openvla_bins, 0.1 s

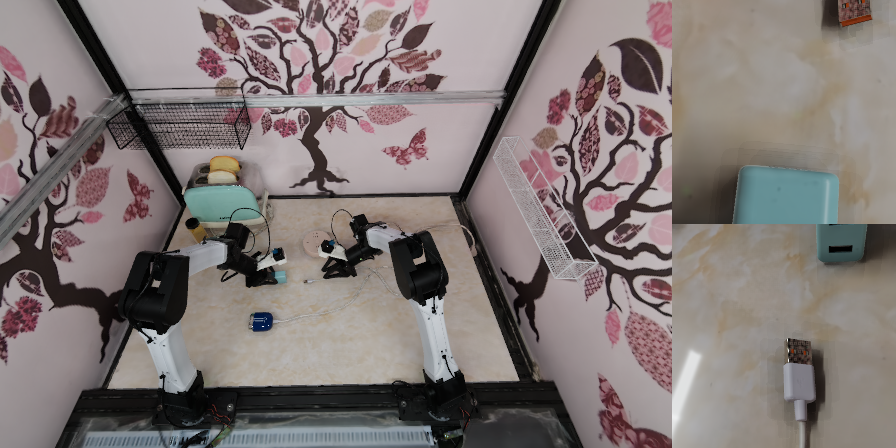R -32 158 951, -81 53 25, -20 -65 73, 23. L -207 177 958, 57 45 69, 23 72 -66, 27. Camera 869, -1 -64 -77

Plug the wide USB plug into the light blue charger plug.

128 128 128 128 128 128 69 128 128 128 128 128 128 0
